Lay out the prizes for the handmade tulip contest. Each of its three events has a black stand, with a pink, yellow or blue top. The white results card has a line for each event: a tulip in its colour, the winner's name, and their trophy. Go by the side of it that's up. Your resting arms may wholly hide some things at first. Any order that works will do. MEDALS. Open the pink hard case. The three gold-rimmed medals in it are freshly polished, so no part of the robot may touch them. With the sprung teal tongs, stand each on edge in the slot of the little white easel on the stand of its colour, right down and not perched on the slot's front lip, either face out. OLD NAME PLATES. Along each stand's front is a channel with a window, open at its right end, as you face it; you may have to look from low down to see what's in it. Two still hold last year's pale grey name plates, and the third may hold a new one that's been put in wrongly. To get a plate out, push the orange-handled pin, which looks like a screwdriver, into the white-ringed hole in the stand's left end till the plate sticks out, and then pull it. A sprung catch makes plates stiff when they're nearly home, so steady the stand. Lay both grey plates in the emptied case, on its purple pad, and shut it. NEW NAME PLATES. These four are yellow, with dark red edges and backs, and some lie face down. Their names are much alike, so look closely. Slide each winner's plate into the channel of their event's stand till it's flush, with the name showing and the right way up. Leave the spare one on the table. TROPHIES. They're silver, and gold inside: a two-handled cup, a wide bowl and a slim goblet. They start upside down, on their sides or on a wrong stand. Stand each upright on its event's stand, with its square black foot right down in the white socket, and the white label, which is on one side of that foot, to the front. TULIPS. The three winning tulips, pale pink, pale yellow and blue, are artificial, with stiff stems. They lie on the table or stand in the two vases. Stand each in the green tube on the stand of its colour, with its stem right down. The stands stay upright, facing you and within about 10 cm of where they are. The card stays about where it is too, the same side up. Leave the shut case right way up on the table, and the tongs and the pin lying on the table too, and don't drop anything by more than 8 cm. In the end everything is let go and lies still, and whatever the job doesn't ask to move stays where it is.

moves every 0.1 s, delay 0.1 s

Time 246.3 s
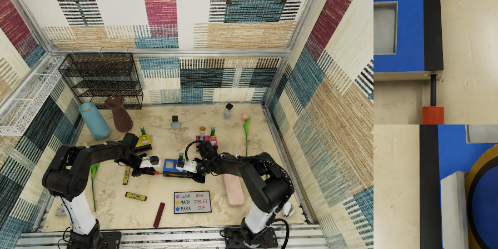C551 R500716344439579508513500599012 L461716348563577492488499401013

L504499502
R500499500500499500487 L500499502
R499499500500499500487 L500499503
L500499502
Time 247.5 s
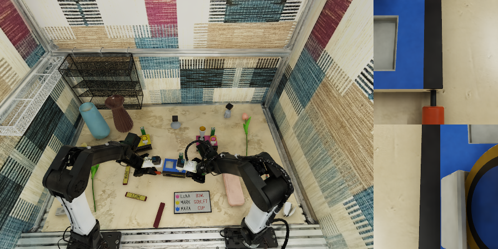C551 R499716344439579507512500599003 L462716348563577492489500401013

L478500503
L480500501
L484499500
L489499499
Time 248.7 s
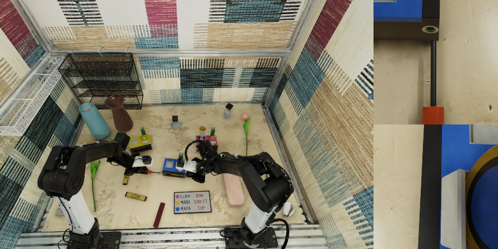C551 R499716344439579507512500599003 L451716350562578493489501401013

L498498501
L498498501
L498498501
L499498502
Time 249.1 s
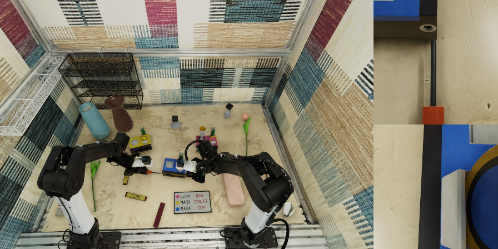C551 R499716344439579507512500599003 L451716349562578493488500401013

L500498502
hold
hold
L500502499
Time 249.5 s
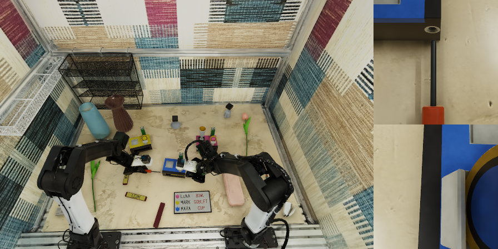C551 R499716344439579507512500599003 L451715350563577493488501401013

L500502499
L500502500
L500491503499500502490
L501479507500500503490
L501468510500500505490
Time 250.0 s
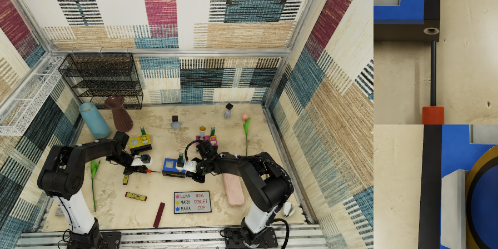C551 R499716344439579507512500599003 L451714351563577493488500401013

L500464509500500506490
L511475502500500506490
L524487495499500506490
L535500489499500505490
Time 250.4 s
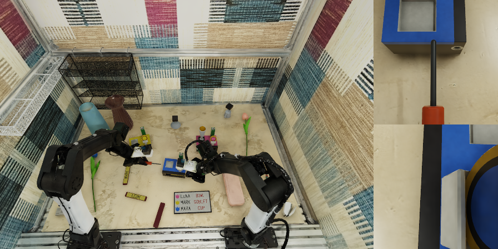C551 R499716344439579507512500599003 L453705355562578493487501401013

L535503493500498504490
L524504500502496503490
L518505503503495503490
L515507503502496503490
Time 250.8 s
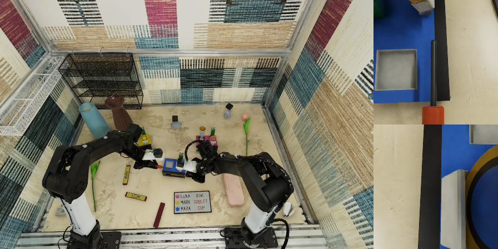C551 R499716344439579507512500599003 L465705351561578489484498401013

L514507502502497503490
L513510500502498503490
L510512501502497504490
L507514502502497504490
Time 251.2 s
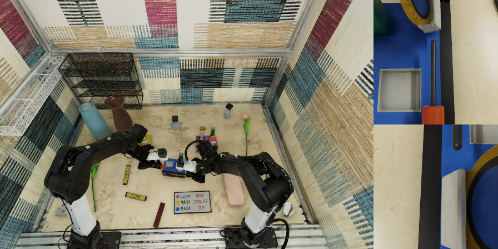C551 R499716344439579507512500599003 L469705351561578490486499401013

L503516502502497504490
L500517502502498503490
L498518502502498503490
L499517502502498503490
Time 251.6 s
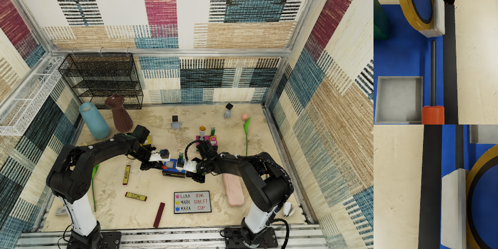C551 R499716344439579507512500599003 L471708351561579491487499401013

L499513502502499503490
L499510502502499503490
L498508502502499503490
L498507502502499503490
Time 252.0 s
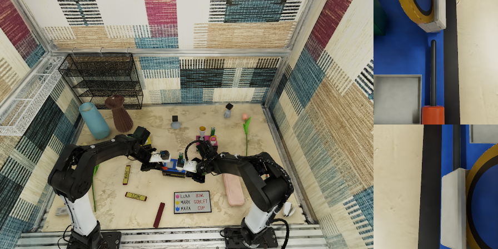C551 R499716344439579507512500599003 L471710351561579491487499401013

L499507502502499503490
L499507502502499503490
L498507501502499503490
L498507501501499503490
L498507500501499503490
L498507500501499503490
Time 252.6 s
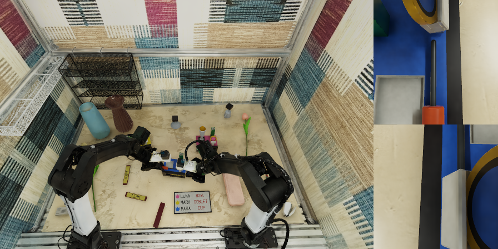C551 R499716344439579507512500599003 L471710352561579492488499401013

L497507500501499503490
L497507499501499503490
L497507499501500503490
L497507499501500503490
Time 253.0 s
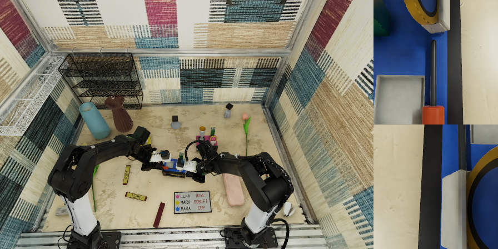C551 R499716344439579507512500599003 L471710352561579492488500401013

R500499499500500500509 L497506499500500503490
L497507499500500503490
L497507499500500503490
L497507499501500503490
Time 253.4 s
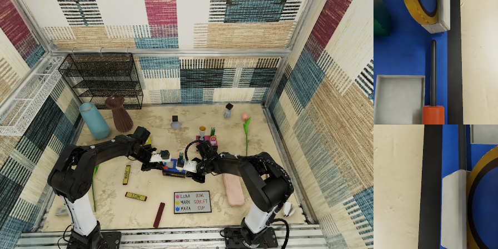C551 R500716344439579507512500599004 L471710352561578492488500401013

L497507499501500503490
R505499500 L497507499501500503490
R510499500 L497507499500500503490
R513499498 L497507499500500503490
R515499498 L497507499500500503490
R516499497 L497507499500500504490
R516499497 L497507499500500503490
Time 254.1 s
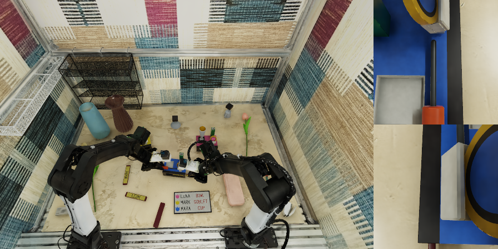C551 R503716344439579507513500599004 L472710352562578493488500401013

R516499496 L497506499500500503490
R516499496 L496506499500500503490
R518499495 L496506498500500503490
R520499495 L496506498500500503490
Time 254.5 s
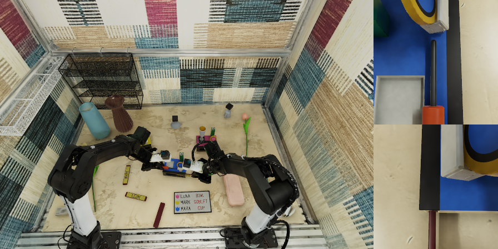C551 R507716344439579508513500599004 L472710352562578493488500401013

R522499495 L496506498499499503490
R522499495 L496507498499499503490
R515499495 L496506498499499503490
R514498495 L496506498499500503490
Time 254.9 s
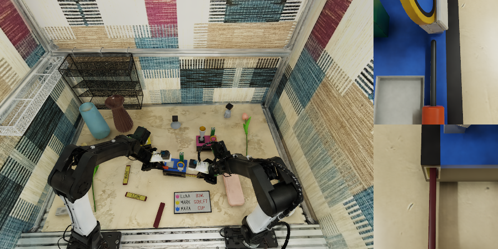C551 R514716343439579508513501599004 L472710352562578493488501401013

R512498495 L496506498499500504490
R513498495 L496506498499500503490
R509497495 L496506498499500503490
R508497495 L496506498499500503490
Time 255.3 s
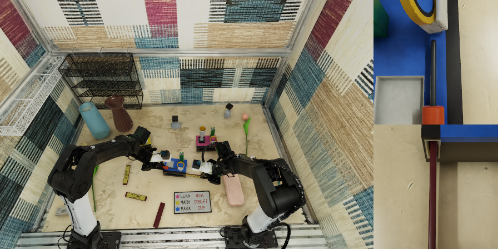C551 R517716343439579508513500599004 L472710352562578493488501401013

R508497495 L496506498499499504490
R509497496 L496506498499499503490
R508496497 L496506498499499503490
R506495497 L496506498499500503490
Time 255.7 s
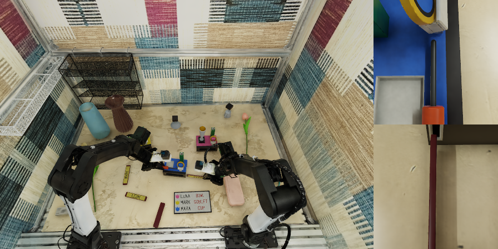C551 R520717342440580507514501599004 L472710352562578493488501401013

R502494498 L496506498499500503490
R500493498 L496506498499500503490
R498493498 L496506498499499503490
R498493499 L496506498499499503490
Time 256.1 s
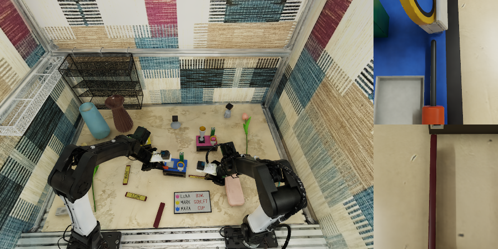C551 R522717342441580507513501599004 L472710352562578493488501401013

R497493499500499503500 L496506498499499503490
R497493499 L496506498499500503490
R497494500 L496506498499500503490
R498495500 L496506498499500503490
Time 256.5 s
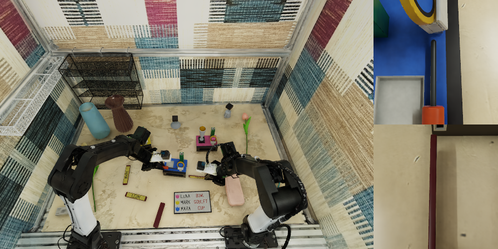C551 R522717341440580507513501599004 L472710352562578493488501401013

R499497501 L496506498499499503490
R499498502 L496506498499499503490
R499498502 L496506498499499503490
R499498502 L496506498499500503490
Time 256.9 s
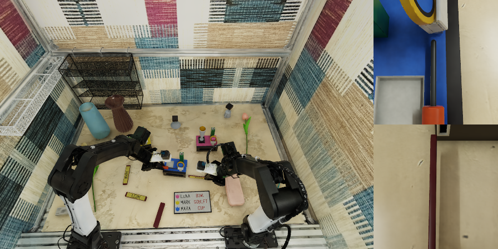C551 R521716341439579506512502599004 L472710352562578493488501401013

R499499502 L496506498499500503490
R500499502 L496506498499500503490
R500499502 L496506498499499503490
R500499502 L496506498499499503490
R500499502 L496506498499499503490
L496506498499500503490
L496506498499500503490
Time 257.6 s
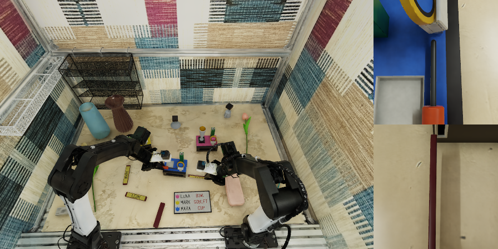C551 R521716341439579506512501599004 L472710352562578493488501401013

L496506498499500503490
L496506498499499503490
R505492497501501501490 L491499499499499503490
R509482494501502502496 L487493500499499503490
R514474484503506507497 L484487500499499503490
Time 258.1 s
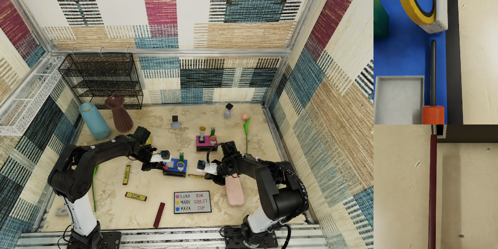C551 R522714341439579508513500599003 L472710352562578493488501401013

R515473473503508511497 L483481500500500503490
R513482467500508512497 L482479500
R504483470498508513497 L475484492500496500490
R496480476498509515497 L469489485500494498490
